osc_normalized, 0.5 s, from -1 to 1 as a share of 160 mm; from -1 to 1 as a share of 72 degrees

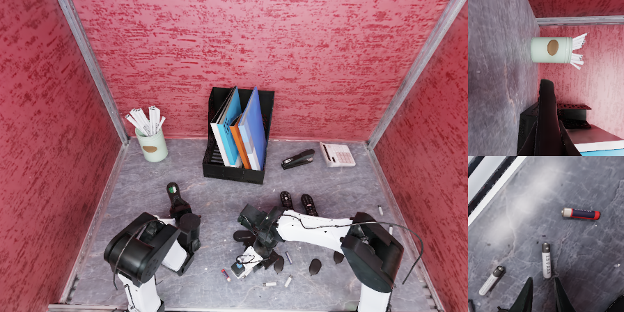R 164 5 37, -24 24 -94, 76 66 -3, 22. L 362 265 106, 92 37 -14, 13 5 99, 20. Camera -111 81 910, 65 -1 -76, -1 -100 1

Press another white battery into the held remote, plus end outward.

[-0.002, -0.001, -0.005, 0.000, -0.001, -0.002, 0.51, 0.001, -0.005, -0.001, 0.000, 0.000, 0.000, 1.00]
